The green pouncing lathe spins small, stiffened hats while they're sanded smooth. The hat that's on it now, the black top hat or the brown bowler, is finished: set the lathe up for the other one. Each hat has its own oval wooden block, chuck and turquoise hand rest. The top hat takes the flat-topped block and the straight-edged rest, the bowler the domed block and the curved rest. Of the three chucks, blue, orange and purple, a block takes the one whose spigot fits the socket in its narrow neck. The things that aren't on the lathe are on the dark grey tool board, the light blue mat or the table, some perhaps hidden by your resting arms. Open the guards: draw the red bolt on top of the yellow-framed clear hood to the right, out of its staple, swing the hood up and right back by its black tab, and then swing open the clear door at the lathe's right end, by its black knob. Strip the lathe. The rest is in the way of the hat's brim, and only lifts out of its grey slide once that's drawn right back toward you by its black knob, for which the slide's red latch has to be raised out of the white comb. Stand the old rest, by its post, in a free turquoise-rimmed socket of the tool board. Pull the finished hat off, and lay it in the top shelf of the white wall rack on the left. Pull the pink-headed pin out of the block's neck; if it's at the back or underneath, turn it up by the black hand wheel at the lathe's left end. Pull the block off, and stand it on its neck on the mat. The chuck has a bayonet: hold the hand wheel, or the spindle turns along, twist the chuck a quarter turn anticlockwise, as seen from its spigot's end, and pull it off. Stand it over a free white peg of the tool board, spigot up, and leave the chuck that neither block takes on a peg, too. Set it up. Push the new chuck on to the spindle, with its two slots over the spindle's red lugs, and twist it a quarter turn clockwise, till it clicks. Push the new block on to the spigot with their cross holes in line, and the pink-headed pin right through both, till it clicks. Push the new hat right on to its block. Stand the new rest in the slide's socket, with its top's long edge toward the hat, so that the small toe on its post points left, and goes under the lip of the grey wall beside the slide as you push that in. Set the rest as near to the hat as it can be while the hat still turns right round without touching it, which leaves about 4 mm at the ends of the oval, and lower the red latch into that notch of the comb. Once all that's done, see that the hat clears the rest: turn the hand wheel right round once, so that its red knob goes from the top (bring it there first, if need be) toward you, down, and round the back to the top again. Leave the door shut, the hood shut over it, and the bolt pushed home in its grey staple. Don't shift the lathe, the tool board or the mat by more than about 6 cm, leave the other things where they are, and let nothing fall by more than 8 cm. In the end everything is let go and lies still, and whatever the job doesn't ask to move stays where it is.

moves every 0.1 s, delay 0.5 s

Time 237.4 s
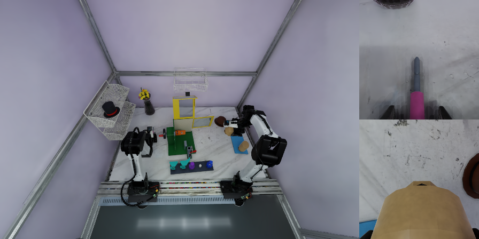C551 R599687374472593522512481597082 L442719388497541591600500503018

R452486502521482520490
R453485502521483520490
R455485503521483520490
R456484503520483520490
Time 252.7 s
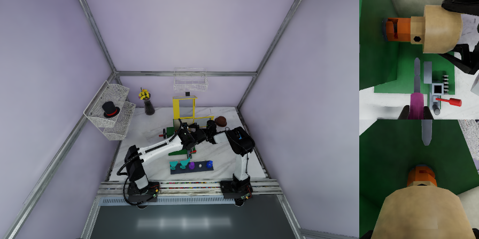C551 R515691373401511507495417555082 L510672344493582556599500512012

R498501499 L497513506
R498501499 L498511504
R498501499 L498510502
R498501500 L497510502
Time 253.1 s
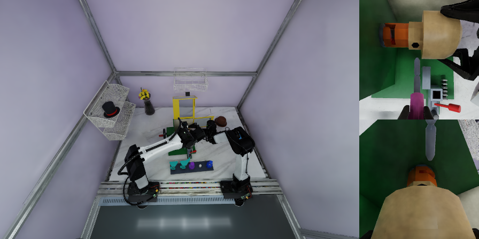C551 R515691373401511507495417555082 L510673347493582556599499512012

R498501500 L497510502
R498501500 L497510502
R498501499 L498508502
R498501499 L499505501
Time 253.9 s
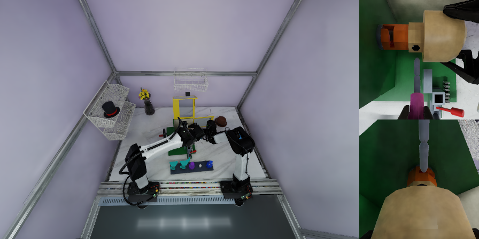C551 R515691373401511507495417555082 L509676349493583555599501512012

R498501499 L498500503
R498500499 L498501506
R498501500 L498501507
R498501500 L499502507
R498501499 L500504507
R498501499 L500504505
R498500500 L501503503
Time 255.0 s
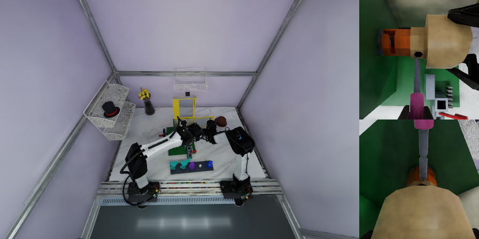C551 R515691373401511507495417555082 L508678351492584554599501512012

R498500499
R498501499
R498500500
R498501500 L501502502
R498501500 L500503504
R498500499 L500504506
R498500499 L499504506
R498501499 L500502504
R498501499 L500501502
R498500499
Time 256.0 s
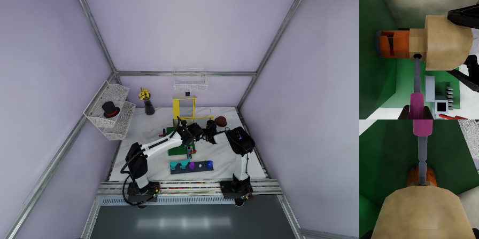C551 R515691373401511507495417555082 L508678352493584554599501511012

R498501500
R498501500
R498500500
R498500499
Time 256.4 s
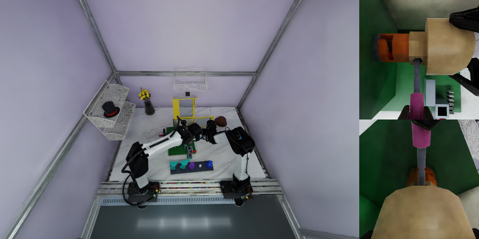C551 R515691373401511507495417555082 L508679353492584554599501512012

R498501499
R498501499 L500503506
R498501499 L499507511
R498501499 L499510516
R498501499 L499510516
R498500499 L499507511
R498500499 L499506509
R498501500 L499506508
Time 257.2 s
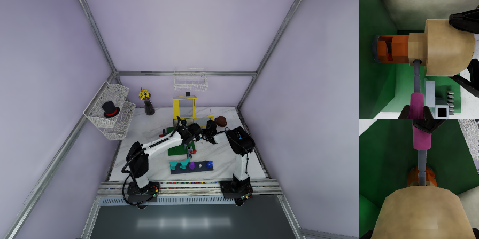C551 R515691373401511507495417555082 L508680355493584554599501512012

R498501499 L499507509
R498501499 L500505508
R498500499 L500505507
R498500499 L500505507
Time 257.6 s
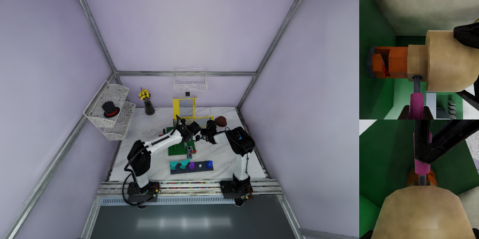C551 R515691373401511507495417555082 L508682359493584554599501512012

R498500499 L500505508
R498501499 L500504506
R498500499 L500503504
R498500499 L500502502
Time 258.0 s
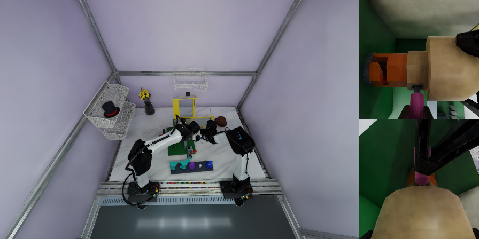C551 R515691373401511507495417555082 L507684361493584554599501512012

R498500499 L500502502
R498500499 L500502502
R498500499 L500501502
R498500499 L500501502
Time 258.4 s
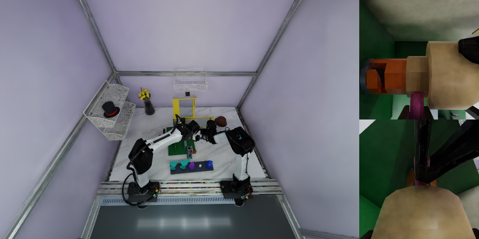C551 R515691373401511507495417555082 L507685363493584554599501511012

R498500499 L500501502
R498500499 L500501502
R498500499 L500501502
R498500499 L500501502501499500523
R498500499 L500501502501499500523
R498500499 L500501501501499500518
R498500499 L508501502501500496500
R498500499 L509501502501500496500
R498500499 L509501502501500496500
R498500499 L509501502501500496500
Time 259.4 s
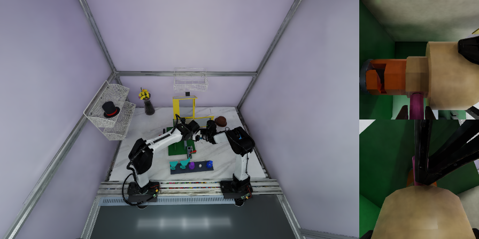C551 R515691373401511507495417555082 L505685363490584554599505512032

R498500499 L509501502501500496500
R498500499 L509501502501501497500
R498500499 L508501502501501497500
R498500499 L508501502501500497500
R498500499 L509501502501500496500
R498500499 L509501502501500496500
R498500499 L508501502501501497500
R498500499 L509501502501501497500
R498500499 L508501502501500497500
R498500499 L508501502501500496500
R498500499 L508501502501500496500
R498500499 L510489494501501497500
R498500499 L511476486501501497500
R498500499 L511466479501501497500
R498500499 L507458469505503497500
R498500499 L501457461509505499500
R498500499 L493460462510504500500
R498500498493500500490 L487460462515505501500
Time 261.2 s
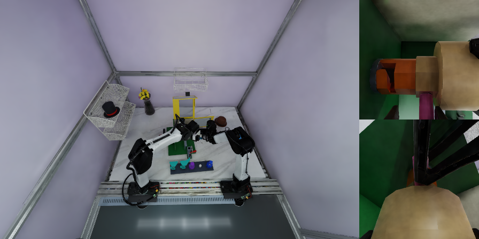C551 R515691373401511507495417555082 L505685362490584554599504512033

R498500498487499499490 L485463462518506501500
R498500498486499499490 L485470468517505502500
R498500498481499498490 L490472482513503500500
R498500498477499497490 L492477496509499499500
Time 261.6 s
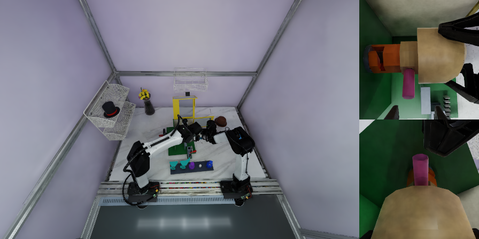C551 R515691373401511507495417555082 L510676353497582558600500506033

R498500498473499497490 L492483501507497500500
R498501497471500496490 L492486499505498500500
R498501497471500496490 L493486499505498500500
R498501497470500496490 L493487498504499500500
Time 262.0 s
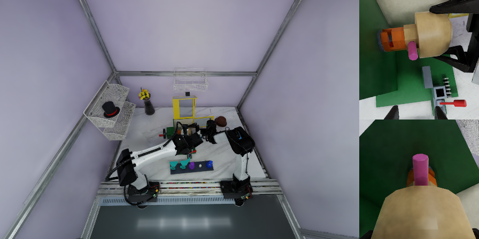C551 R515691373401512506495422563082 L509671342502574567600501496033

R498500497470500496490 L493488498504499499500
R498500497470500496490 L494490498
R498500496470500496490 L496494498
R498500496470500495490 L498500498
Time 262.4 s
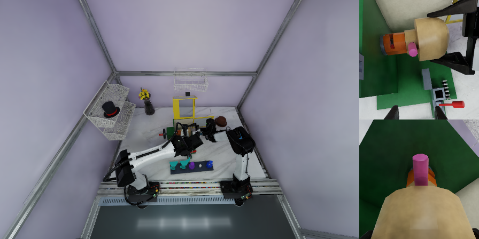C551 R515691373401514502493439579082 L508670343501572569600501498033

R498500496471500495490 L500503498
R498500496471500496490 L501503499
R498500496471500496490 L501503499
R498500496471500496490 L501503500
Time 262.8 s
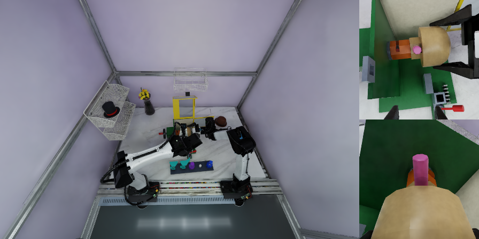C551 R515692373401516497491462592082 L507666343501569572600499499033

R498500497479499497490 L501502500
R498500498487499498490 L501502500
R498500498493499499490 L501502500
R498500498496499500490
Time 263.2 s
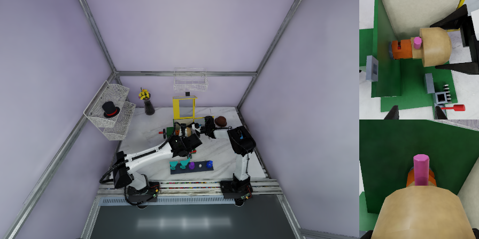C551 R515692372402518493490488599082 L506666343501570572600500499033

R498500498497499500514
R498500498498499500509
R498500499498499500508
R503502501
